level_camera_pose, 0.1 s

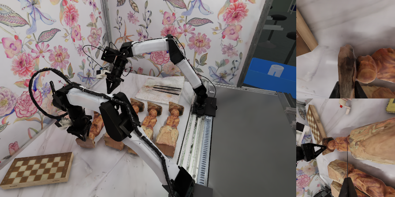R -213 509 758, -37 75 -55, 33 66 68, 1. L -295 600 527, 2 100 0, 19 0 98, 23. Camera 675, -1 59 80, 100 1 0
R447627440463575445533566568001 L426650382502600500519500598023

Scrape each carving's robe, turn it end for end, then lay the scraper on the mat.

R450621441459576449532564569000 L426650382502600500519500598000
